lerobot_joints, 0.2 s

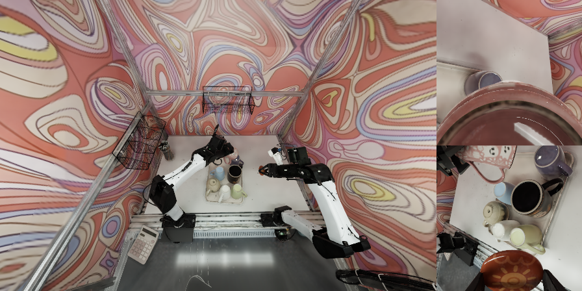R joints 12 57 78 -77 -32 13, 186 -179 314, 35 61 -71, 25 -79 -56, 52. L joints -39 92 82 -29 0 -54, 365 4 258, 60 -50 -63, 2 -77 63, 87. Camera -121 71 903, 63 -1 -77, -1 -100 1
{"right_j1.pos": 11.5, "right_j2.pos": 57.2, "right_j3.pos": 77.7, "right_j4.pos": -76.7, "right_j5.pos": -31.6, "right_j6.pos": 13.3, "right_grip.pos": 57, "left_j1.pos": -39.3, "left_j2.pos": 91.6, "left_j3.pos": 82.1, "left_j4.pos": -28.7, "left_j5.pos": 0.3, "left_j6.pos": -53.9, "left_grip.pos": 94}

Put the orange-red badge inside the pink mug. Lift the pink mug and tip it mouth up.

{"right_j1.pos": 12.6, "right_j2.pos": 56.6, "right_j3.pos": 80.2, "right_j4.pos": -75.8, "right_j5.pos": -36.1, "right_j6.pos": 16.1, "right_grip.pos": 12, "left_j1.pos": -39.8, "left_j2.pos": 88.6, "left_j3.pos": 81.2, "left_j4.pos": -21.5, "left_j5.pos": 1.6, "left_j6.pos": -56.0, "left_grip.pos": 49}
